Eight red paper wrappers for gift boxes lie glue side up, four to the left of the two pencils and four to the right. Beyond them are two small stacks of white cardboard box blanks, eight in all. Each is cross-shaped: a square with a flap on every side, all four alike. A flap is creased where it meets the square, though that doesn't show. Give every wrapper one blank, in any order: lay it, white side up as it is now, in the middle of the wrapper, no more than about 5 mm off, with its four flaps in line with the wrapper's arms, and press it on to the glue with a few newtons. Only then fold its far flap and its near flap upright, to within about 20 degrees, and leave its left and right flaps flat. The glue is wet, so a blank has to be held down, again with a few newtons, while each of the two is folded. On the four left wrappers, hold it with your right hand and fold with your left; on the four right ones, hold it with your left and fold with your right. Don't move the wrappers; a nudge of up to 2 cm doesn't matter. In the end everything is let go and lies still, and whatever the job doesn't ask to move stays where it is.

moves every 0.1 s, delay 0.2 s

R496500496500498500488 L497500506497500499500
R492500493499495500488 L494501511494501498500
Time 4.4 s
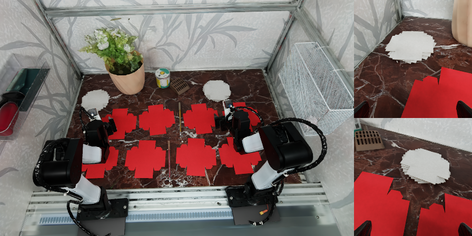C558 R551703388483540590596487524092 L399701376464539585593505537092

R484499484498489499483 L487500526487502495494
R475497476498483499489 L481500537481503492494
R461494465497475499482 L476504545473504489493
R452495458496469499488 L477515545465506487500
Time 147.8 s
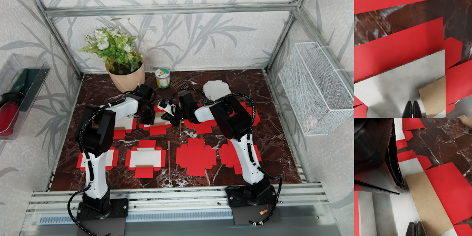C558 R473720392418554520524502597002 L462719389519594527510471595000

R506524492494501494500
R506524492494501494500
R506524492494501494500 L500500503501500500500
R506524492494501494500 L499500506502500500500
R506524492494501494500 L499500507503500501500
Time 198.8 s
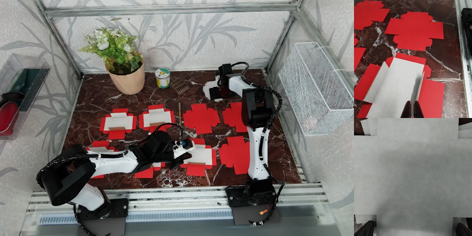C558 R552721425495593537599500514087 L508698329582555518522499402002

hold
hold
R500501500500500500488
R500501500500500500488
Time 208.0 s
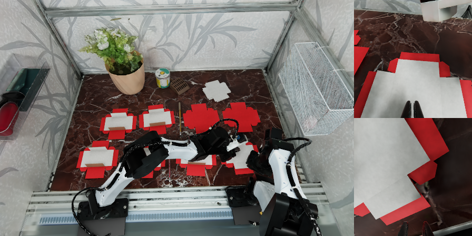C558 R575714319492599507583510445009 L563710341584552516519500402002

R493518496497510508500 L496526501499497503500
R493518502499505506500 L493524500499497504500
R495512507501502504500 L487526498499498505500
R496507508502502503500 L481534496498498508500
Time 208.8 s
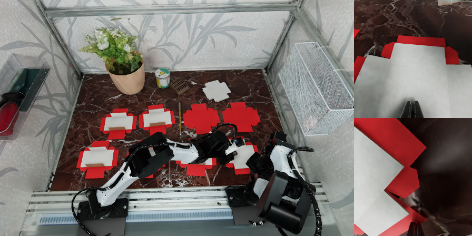C558 R575720319485599503568513428000 L562719340582555516520499402002

R495501497500500503500 L482534495496498510500
R495501497 L482534496496498510500
R496501498 L482533496496498510500
R497500498 L482534495496498510500
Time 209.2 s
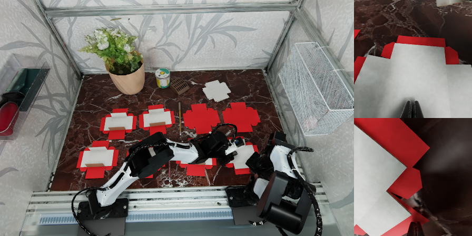C558 R575720319484599504568514428000 L562719340582555516520499402002

L483533495496498510500
L484531495496498510500
L484531496496498511500
L484531496496498511500
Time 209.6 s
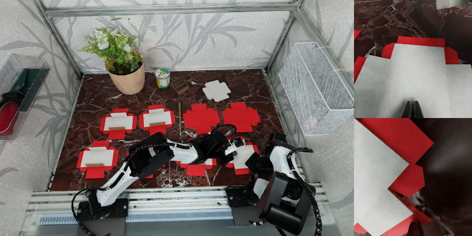C558 R574720319483598504568515428000 L562719340583554517520500402002

L484531496496498511500
L484531496496498511500
L484531496496498511500
L484531496496498511500
R500500508504500501500 L484531496496498511500
R500499515507499502500 L484531496496498511500
R500498517508499502500 L484531497496498511500
R500497516508499501500 L484531497496498511500
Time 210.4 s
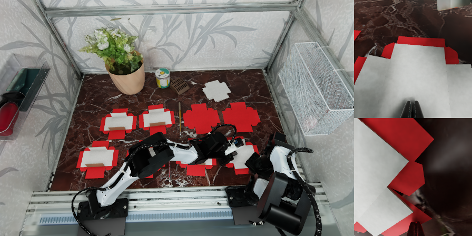C558 R574720319482598504568516428000 L562719340583554517520500402002

R501494514506499501500 L484531496496498511500
R501491513505499501500 L484531496496498511500
R501487515505499501500 L484531496496498511500
R501483518506499502500 L484531497496498511500
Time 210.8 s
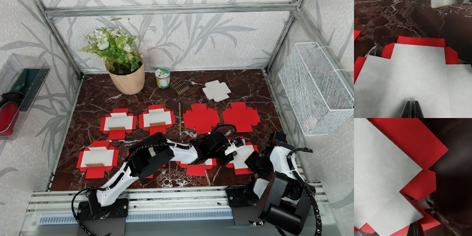C558 R573720321480598508568520429000 L562719340583554517520500402002

R501483520508500502500 L484531497496498511500
R501484521509500502500 L484531496496498511500
R501486521509499502500 L484531496496498511500
R501486522509499502500 L484531496496498511500
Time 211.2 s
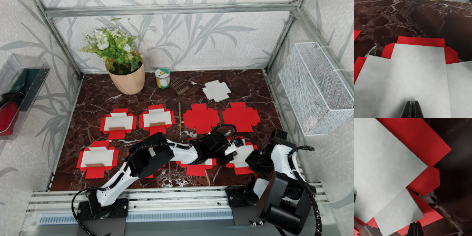C558 R573718322479597509567521429000 L562719340583554517520500402002

R501488521509499502500 L484531497496498511500
R501490519509499502500 L484531497496498511500
R501492517507499501500 L484531496496498511500
R501492516507499501500 L484531496496498511500
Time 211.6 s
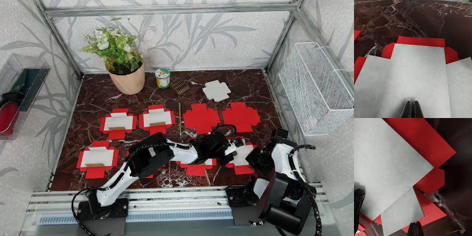C558 R573716323478597510567523429000 L562719340583554517520500402002

R501493516507499500500 L484531496496498511500
R502493515507500500500 L484531497496498511500
R502494514506500500500 L484531497496498511500
R502496512505500500500 L484531496496498511500
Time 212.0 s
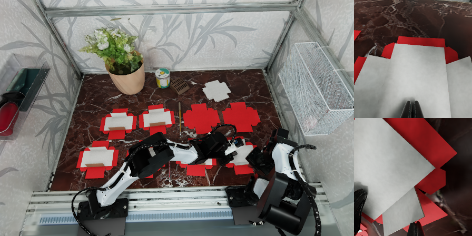C558 R573715324477597511566524429000 L562719340583554517520500402002

R502497509504500500500 L484531496496498511500
R503499507503500499500 L484531496496498511500
R503500504 L484531496496498511500
R503501500 L484531496496498511500
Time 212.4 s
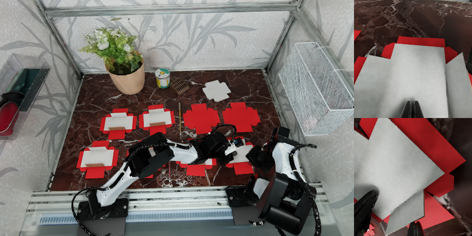C558 R572714327476596516566528431000 L562719340583554517520500402002

R502501497 L484531497496498511500
R501501495 L484531497496498511500
R501501495 L484531496496498511500
R501501495 L484531496496498511500
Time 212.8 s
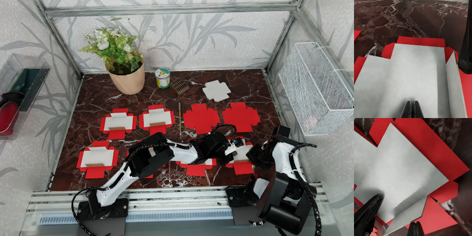C558 R573714329476595518566530431000 L562719340583554517520500402002

R500501496 L484531496496498511500
R499501497 L484531497496498511500
R499500498 L484531496496498511500
L484531496496498511500
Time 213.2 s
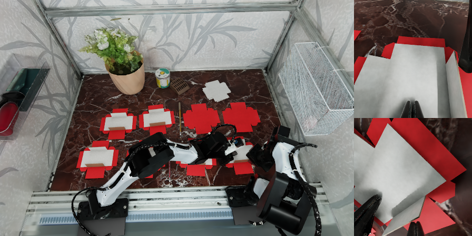C558 R573714328477596518567529431000 L562719340583554517520500402002

L484531496496498511500
L484531497496498511500
L484531496496498511500
L484531496496498511500
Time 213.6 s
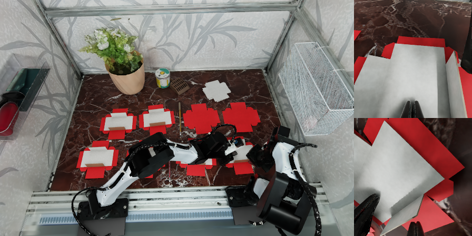C558 R573714328477596517567528431000 L562719340583554517520500402002

R500492500 L484531496496498511500
R501484499 L484531496496498511500
R502483500 L484531497496498511500
R503486499 L484531497496498511500
R502494508493505500500 L484531496496498511500
R502498519488510499500 L484531496496498511500
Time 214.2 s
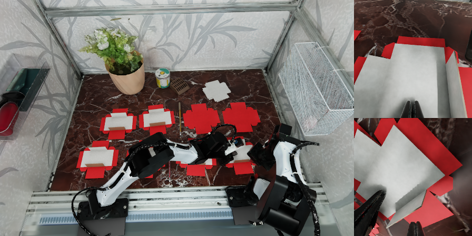C558 R573710328478596518567528431000 L562719340583554517520500402002

R501499541483517498500 L484531496496498511500
R501501556480523496500 L484531496496498511500
R501502569485523493500 L484531496496498511500
R501502573491521491500 L484531497496498511500
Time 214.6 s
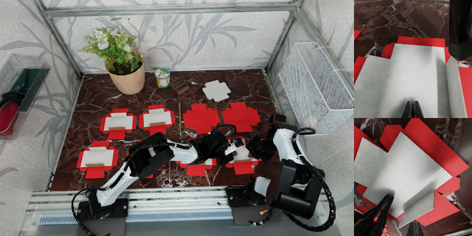C558 R572709335478597504563517424000 L562719340583554517520500402002

R499509564496516490500 L484531497496498511500
R498516554498512489500 L484531496496498511500
R497524533499508491500 L484531496496498511500
R498526519500506492500 L484531496496498511500
